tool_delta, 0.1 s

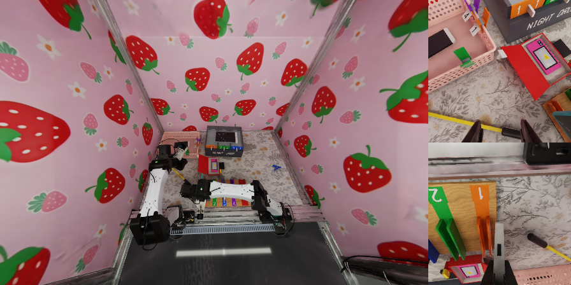R -79 775 214, -12 97 23, -99 -12 -1, 9. L -199 685 404, 30 77 56, 88 0 -48, 40. Camera 893, 0 77 63, 100 0 0

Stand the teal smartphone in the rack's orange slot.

R501480506512500495491 L500500500500500500501
